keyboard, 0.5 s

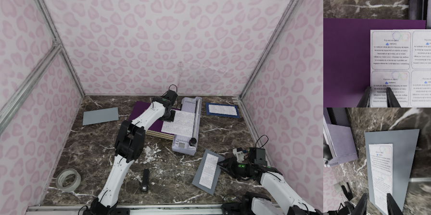R 326 830 325, -58 70 41, 61 71 -34, 29. L 55 812 603, 11 93 36, 97 -3 -23, 24. Camera 889, 2 76 65, 100 -3 0

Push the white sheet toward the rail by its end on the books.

R> d24 r37 w17 i12 q5 l4 z6 L> d7 f3 s4
